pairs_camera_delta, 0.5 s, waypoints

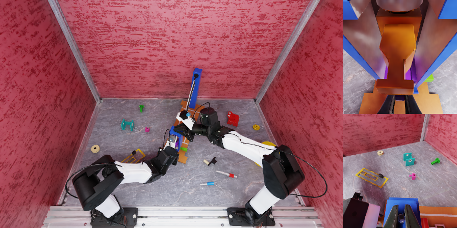R 27 75 834, -87 2 49, 33 -71 62, 8. L 6 182 894, 30 -31 90, 93 29 -21, 12. Camera 893, 1 -64 -77

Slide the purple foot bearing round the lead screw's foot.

R: position x=-2 y=+2 z=-2 rotation rx=-0.8 ry=-0.6 rz=-0.3 grip=+14 | L: position x=+4 y=-4 z=+4 rotation rx=+2.0 ry=+0.7 rz=+0.1 grip=-12
